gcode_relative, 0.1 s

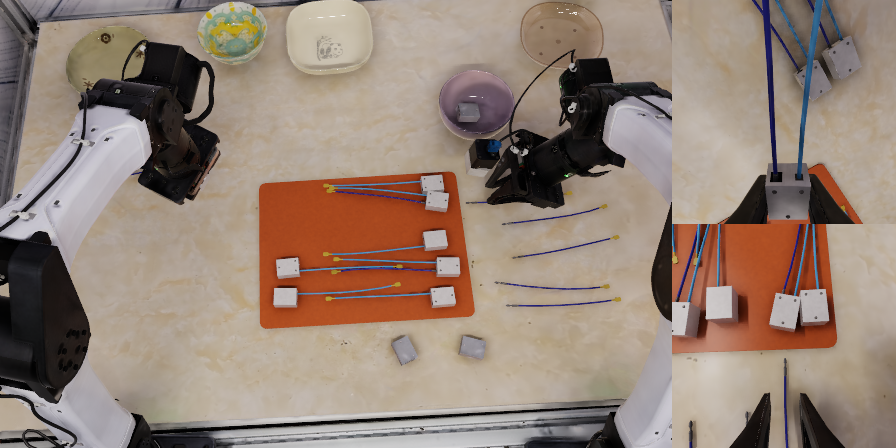R 380 -190 42, -3 56 -83, 100 3 -1, 23. L 381 246 89, 17 1 -98, 88 -46 15, 24. Camera 6 12 853, 37 4 -93, 1 -100 -4

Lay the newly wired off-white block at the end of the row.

T1 G91 G1 X0.0 Y0.0 Z0.0 A0.0 B0.0 C0.0 S23.6
T2 G91 G1 X0.6 Y5.3 Z0.1 A-0.3 B1.2 C4.0 S0.0
